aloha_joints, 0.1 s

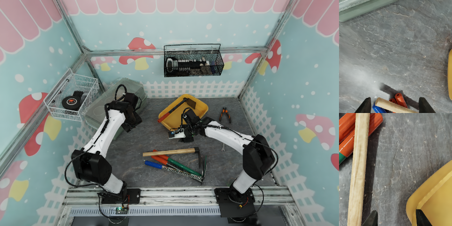R joints 38 98 73 -40 -16 -63, 292 -17 124, 16 47 -87, 95 18 27, 41. L joints -13 90 89 -73 -7 -52, 325 250 202, 26 5 -96, 64 -76 13, 53. Camera -122 42 882, 62 0 -78, -1 -100 0
[-0.230, 1.577, 1.550, -1.282, -0.118, -0.913, 0.56, 0.670, 1.702, 1.275, -0.690, -0.282, -1.092, 0.43]

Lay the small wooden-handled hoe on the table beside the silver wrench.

[-0.230, 1.577, 1.550, -1.282, -0.118, -0.913, 0.56, 0.708, 1.687, 1.192, -0.737, -0.248, -0.998, 0.44]
